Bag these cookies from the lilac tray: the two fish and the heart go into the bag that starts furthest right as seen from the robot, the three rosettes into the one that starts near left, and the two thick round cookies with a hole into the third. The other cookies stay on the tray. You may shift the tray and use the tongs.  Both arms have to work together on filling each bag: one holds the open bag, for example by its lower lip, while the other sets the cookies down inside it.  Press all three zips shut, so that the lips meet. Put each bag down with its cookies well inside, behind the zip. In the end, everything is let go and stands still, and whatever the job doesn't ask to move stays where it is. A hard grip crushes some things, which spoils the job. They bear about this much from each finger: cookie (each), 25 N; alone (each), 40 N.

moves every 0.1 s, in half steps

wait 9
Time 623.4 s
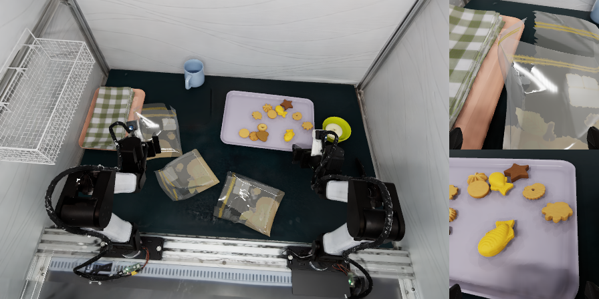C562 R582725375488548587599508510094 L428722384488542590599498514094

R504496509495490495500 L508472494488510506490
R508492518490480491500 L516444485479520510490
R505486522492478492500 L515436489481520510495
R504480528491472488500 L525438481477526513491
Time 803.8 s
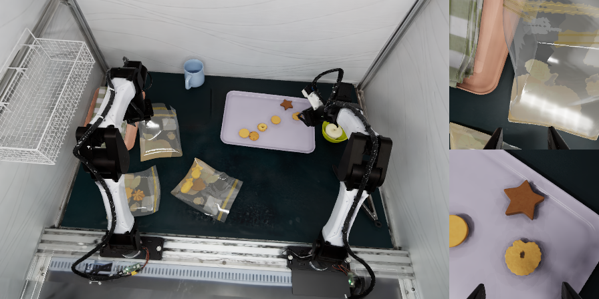C562 R586723411466578553584500554057 L427712389487599502595511530034

L466494523501514506500
L471494520501512504500
L478494517501512504500
L478496517501510504500
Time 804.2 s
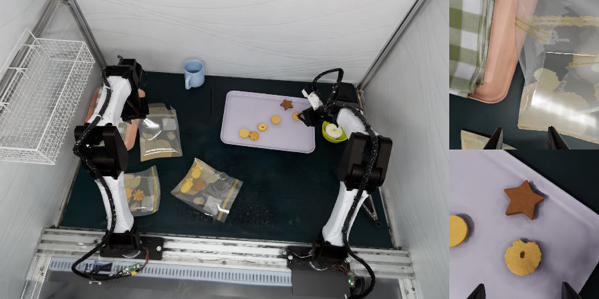C562 R586723411466578553584500554057 L424712391487599503596512526034

L479496520501508504500
L477496519501508504500
L482496514501506504500
L486496509501506504500
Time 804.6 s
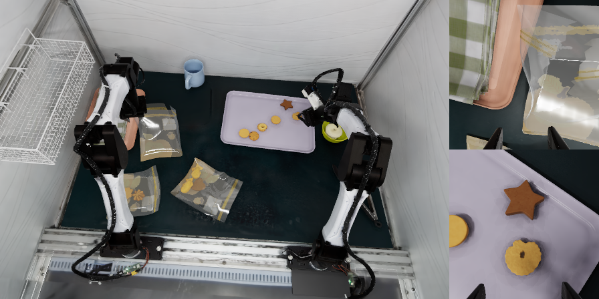C562 R586723411466578553584500554057 L422712393487599503596512524034

L490494506501504504500
L492494506
L492494506
L492494508
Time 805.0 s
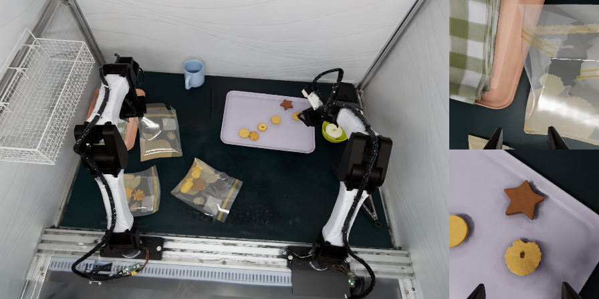C562 R586723411466578553584500554057 L422712393486599503597513523034

L492496506
L495500505
L496502501
hold
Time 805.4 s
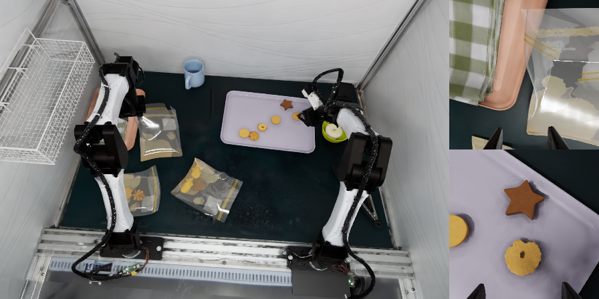C562 R586723411466578553584500554057 L421711393485599503597514522034

hold
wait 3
L502516502500502500500
L502532502500506500500
L499550504
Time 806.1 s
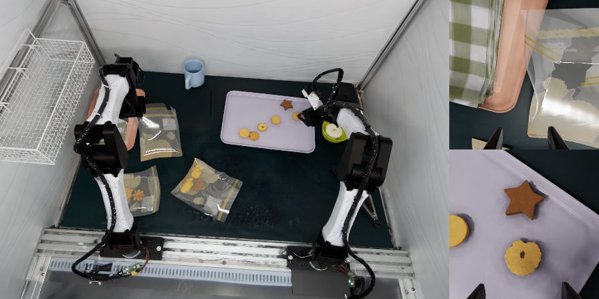C562 R586723411466578553584500554057 L421714393485599503597514521034

L495560503
R491526514 L494550509
R482552527 L493542513
R479570536 L495534513
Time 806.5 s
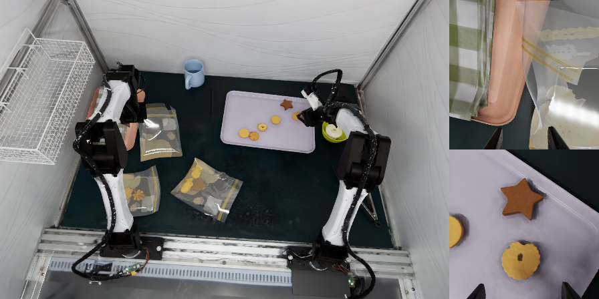C562 R586727413466578552584501554057 L420721393485599502597515520034

R480566534 L498532510
R480548532 L498532508
R487518530507500495500 L499528504
R494502527509502496500 L499524504
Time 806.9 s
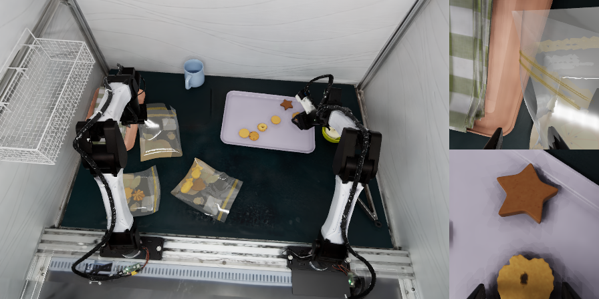C562 R583736415465579551584503554057 L419724394485599503597514519034

R498498520507502495495 L500516502500500498467
R499504514505502497495 L500512500500500498467
R497504512503502497495 L500512498500500498487
R498506510503502497495 L503512497
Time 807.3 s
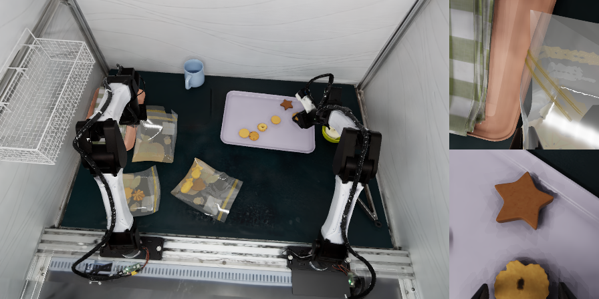C562 R583735416465578552584502554052 L419725394485599504597514520004

R498506510503502497495 L505510497
R498506508501502496495 L505508497
R499504506500502498495 L505508497
L505508497
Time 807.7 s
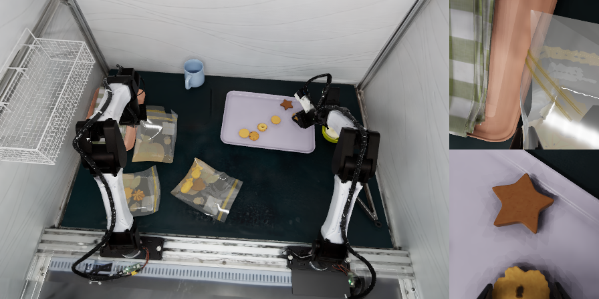C562 R583736417466578553584500554044 L418725394484599504597514520004

L505508497
L505508497
L505508497
R500500500 L505508497
R500502500 L505506497
R500502500500500500495 L505508497
R500502498500500500495 L505508497
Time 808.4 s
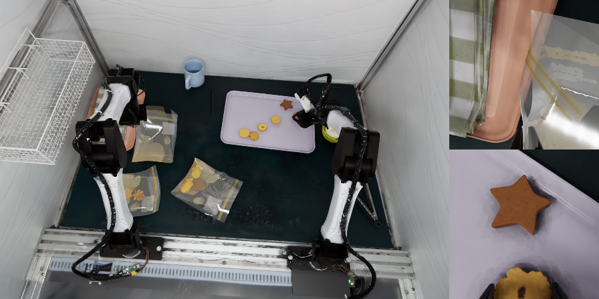C562 R583736418467578553585500553041 L418725394484599504597514520004

R500504498500500500495 L505508497
R500504498500500500495 L505506497
R498504498498500500495 L505506497
R501504496498500500495 L505506497
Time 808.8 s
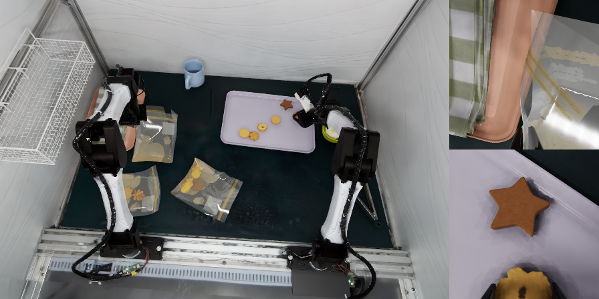C562 R583736418467578554585499553040 L418725394484599504597514520004

R499504496498500500507 L525504499
R499504496 L545502502
R499484496 L543490501
R499464496 L545478502
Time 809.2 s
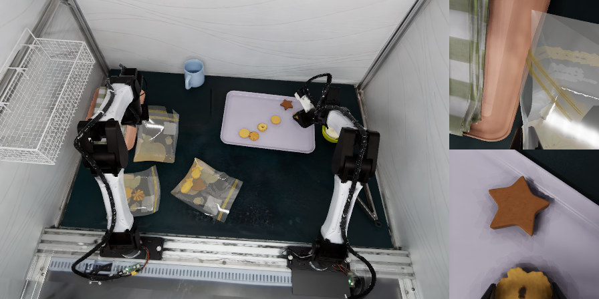C562 R583736418467578553585500553040 L421725394484599504597515519004

R498440481 L533454501
R498416471 L518430502
R500418473 L509440498
R500426482 L508462492
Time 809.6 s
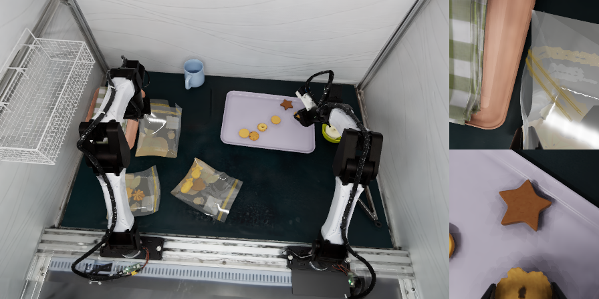C562 R583730416467578553585500553040 L423718397484599506597514519004

R501452486 L509486486494498499497
R499476485 L509488488
R499482485 L509488496
R501480488 L509488498
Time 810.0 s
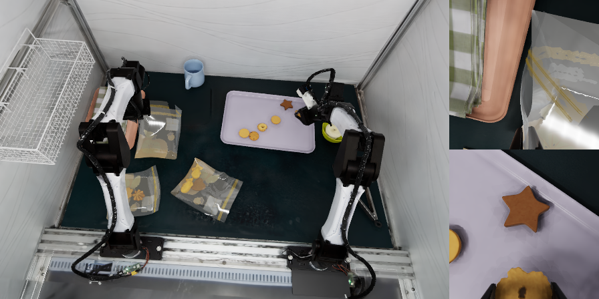C562 R583728415467578553585500553040 L423717395484599503597515519004

R500478490 L508488502
R501476494 L508492502
R502482498 L506494501
R502494500
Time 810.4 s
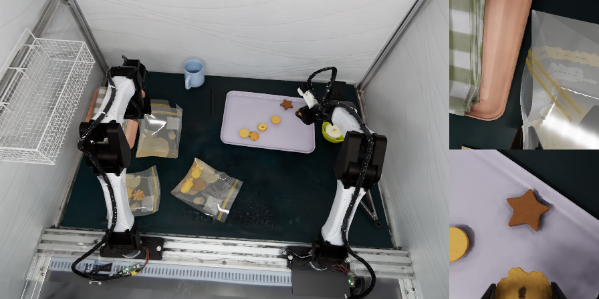C562 R582724414467578553585500553040 L424716395485599504597514520004

R500504498
R500508498
R500506500
R500504502
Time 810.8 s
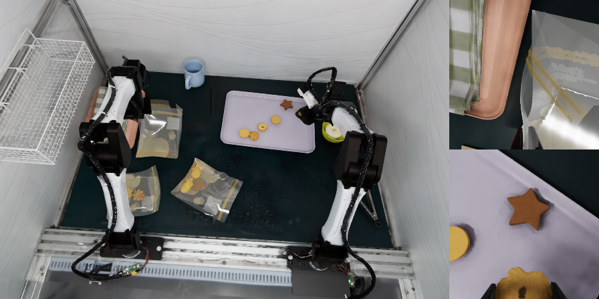C562 R582725414467578553585500553040 L424716395485599504597514520004

R500504502
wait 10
R483486492500490502500 L516490504502514498497
R467470482500484502500 L531482509504528499497
R453454473500478502500 L546472513507540497497
R444438469502474502500 L556464515509546496497
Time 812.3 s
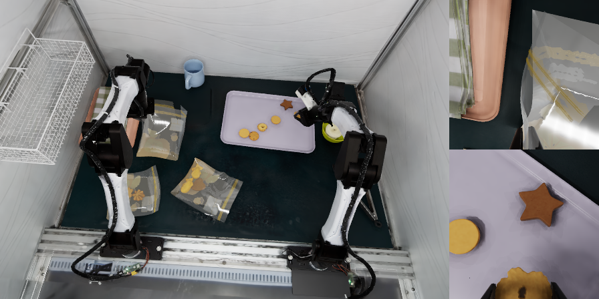C562 R580725411464580548581502558040 L429715396486599505599513509004

R436420467505470503500 L558458515509548496497
R434406467507470504500 L554454514512548494497
R434406467509470504500 L555454512512548494497
R435414463507472504500 L555458508512550494497
